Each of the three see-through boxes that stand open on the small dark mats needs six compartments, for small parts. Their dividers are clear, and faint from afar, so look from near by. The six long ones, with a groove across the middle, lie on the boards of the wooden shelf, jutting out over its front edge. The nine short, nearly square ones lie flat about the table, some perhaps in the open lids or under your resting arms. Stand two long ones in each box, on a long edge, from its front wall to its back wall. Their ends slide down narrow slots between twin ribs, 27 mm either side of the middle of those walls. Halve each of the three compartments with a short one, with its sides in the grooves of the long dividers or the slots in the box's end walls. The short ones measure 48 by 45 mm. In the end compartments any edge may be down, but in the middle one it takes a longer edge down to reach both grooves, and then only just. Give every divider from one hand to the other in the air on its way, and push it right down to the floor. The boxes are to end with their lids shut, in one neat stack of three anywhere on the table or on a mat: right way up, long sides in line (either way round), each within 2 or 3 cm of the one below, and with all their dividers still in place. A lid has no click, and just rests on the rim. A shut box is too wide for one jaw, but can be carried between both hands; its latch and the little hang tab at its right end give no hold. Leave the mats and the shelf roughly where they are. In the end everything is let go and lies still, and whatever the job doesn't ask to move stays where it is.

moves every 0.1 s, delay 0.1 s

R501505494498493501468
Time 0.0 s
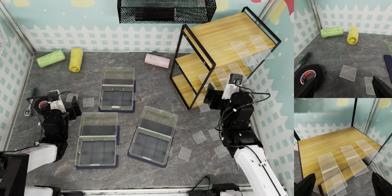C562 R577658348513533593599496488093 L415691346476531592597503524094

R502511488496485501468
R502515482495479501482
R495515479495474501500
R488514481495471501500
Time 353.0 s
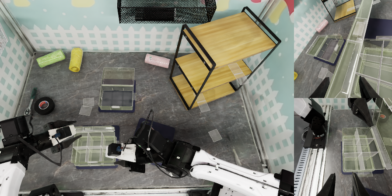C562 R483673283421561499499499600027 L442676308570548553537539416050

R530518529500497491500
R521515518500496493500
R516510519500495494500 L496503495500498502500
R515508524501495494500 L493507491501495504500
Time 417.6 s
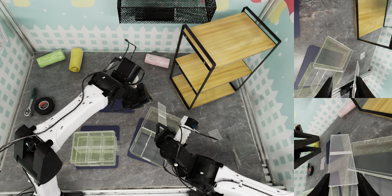C562 R521676313474547584571569484044 L506673335556581516580442517039

R484491520502500511490 L500496499
R485489517503500510490 L500496499
R486487515503499510490 L500496499
R487487513503499509490 L500496499
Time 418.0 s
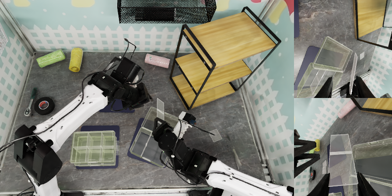C562 R519679319474546585567572482044 L506673336556581516579441517039

R488487512503499508490 L500497499
R489488512503500507490 L499497499
R489489512502500507490 L500497499
R490488510502500507490 L500497499
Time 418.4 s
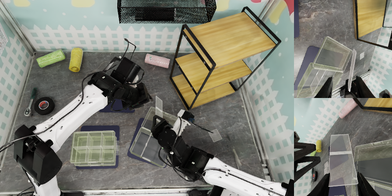C562 R518680321473546585565574481044 L506672336557581517579441516039

R490485508503499507490
R490483506503499507490
R491484506503499506490
R492485505503499505490
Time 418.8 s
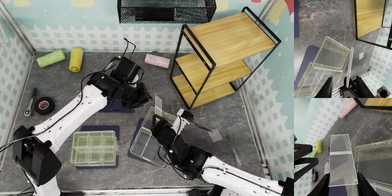C562 R517680322472545585564574481044 L506672336557581517579441516039

R492485505503499505490
R493487505502500505490
R495491503501500503490
R498496502
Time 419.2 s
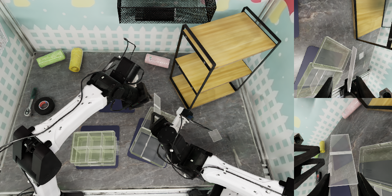C562 R516677323470543585561577483044 L506672336557581517579441516039

hold
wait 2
L508500499503504500500
L515499498505508499500
L519498498507509498500
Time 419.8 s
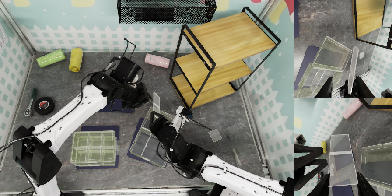C562 R515676323470542586560578483044 L506672335557581517579441515039

L518498500507509498500
L515503502505506499500
L512507503503504499500
L511511503502503500500
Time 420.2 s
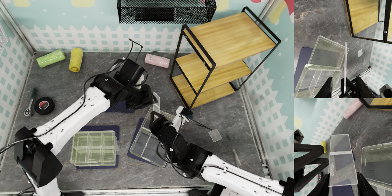C562 R515676323470542586560578483044 L510670334559579517579439507039

L511514503
L511518502
L510521502
L508522503
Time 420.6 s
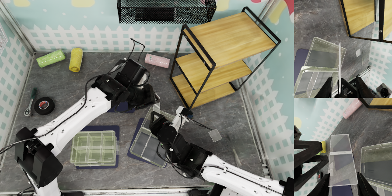C562 R515676323470543585561578483044 L513669334561577518578437503039

L505523503
L503524503498500503500
L502523503498500503500
L502523503498499503500
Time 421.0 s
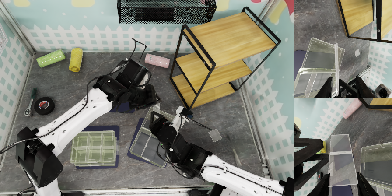C562 R515676323470543585561578483044 L514669334562576519577437502039

L502521503498499503500
L501519502498499503500
L500513502498499502500
L500505501
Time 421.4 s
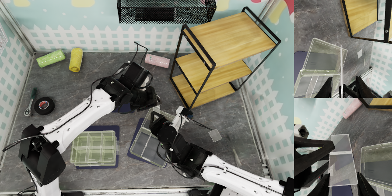C562 R515676323470543585561578483044 L514674334560578517579438503039

hold
hold
hold
hold
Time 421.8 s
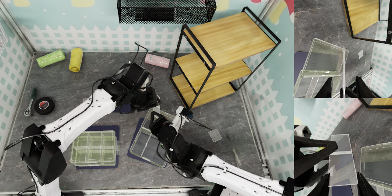C562 R515676323470543585561578483044 L514675335560578517579439504039

hold
L499499500500500500461
L499499500500501500461
L499499500500501500482
L500499499500501500494
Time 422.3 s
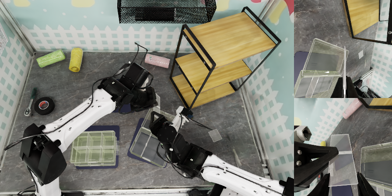C562 R515676323470543585561578483044 L514675335560578518579439505006

L501499498500501500494
L501499499500501500494
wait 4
R500500500500500500521
R500500500500500500521 L500500500
R500500500500500500519
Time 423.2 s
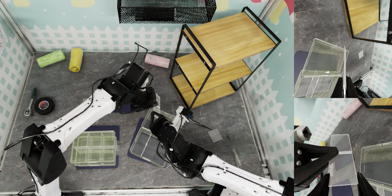C562 R515676323470543585561578483054 L514675335560578517579439504006

hold
R502496492
R505493485
R518493478497503499500
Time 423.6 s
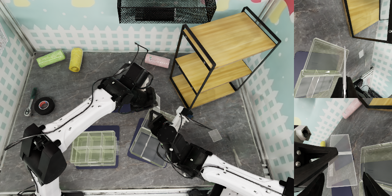C562 R516676322470543585561577482063 L514675335560578517579439503006

R531495474494506497500
R532501479493508496500
R538513487488510493500
R542521493485512491500
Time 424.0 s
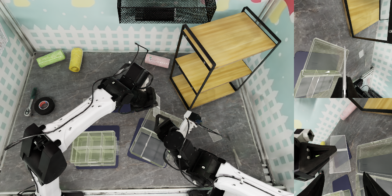C562 R522672317472546584560577478063 L514675334560579517579439504006

R539521496486511491500
R541521496485511492500 L500501495500499502494
R541521495483510492500 L500501489501499505494
R536518495485509494500 L498502488501499506494
